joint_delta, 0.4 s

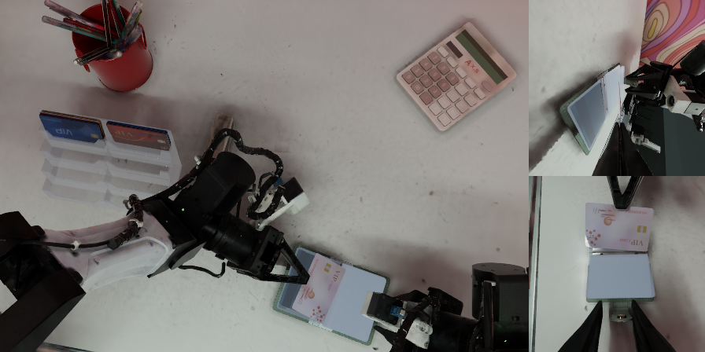R joints 12 70 22 -25 -35 -62, 173 -168 31, 11 62 -78, 98 -19 -2, 37. L joints -38 111 46 14 60 -45, 207 -36 53, -27 -88 -39, -7 -39 92, 0. Camera 158 -5 817, 23 6 -97, 18 -98 -1

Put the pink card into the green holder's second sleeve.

R487548488551489474501 L481505490556474453499
